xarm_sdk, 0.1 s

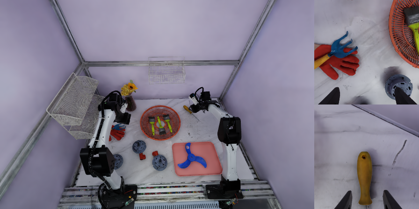R 589 -213 65, 53 36 -77, 56 -83 -1, 44. L 372 304 200, 33 -6 -94, -18 -98 0, 72. Camera -109 88 906, 66 -1 -75, -1 -100 0
right.set_servo_cartesian([588.7, -212.9, 65.4, -179.3, -39.8, 33.5])
right.set_gripper_position(394)
left.set_servo_cartesian([371.8, 304.3, 200.0, -179.9, -19.3, -10.3])
left.set_gripper_position(647)

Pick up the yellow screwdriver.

right.set_servo_cartesian([588.8, -209.3, 44.6, -179.3, -39.7, 33.9])
right.set_gripper_position(389)
left.set_servo_cartesian([371.7, 304.3, 199.9, -179.9, -19.3, -10.3])
left.set_gripper_position(639)
